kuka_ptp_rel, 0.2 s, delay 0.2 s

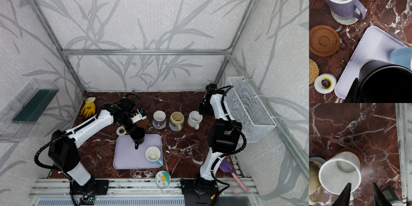R joints -10 110 100 -68 3 3, 399 -389 141, 17 -8 -98, -25 -97 4, 38. L joints -33 97 82 -58 15 21, 286 58 148, 8 -37 -92, -85 -51 13, 8. Camera -117 -56 883, 64 0 -77, 0 -100 0

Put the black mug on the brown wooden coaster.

R: GRIP(38.1)
L: PTP_REL {A1 1.81, A2 5.58, A3 7.68, A4 -2.23, A5 0.34, A6 1.76}
L: GRIP(0.0)
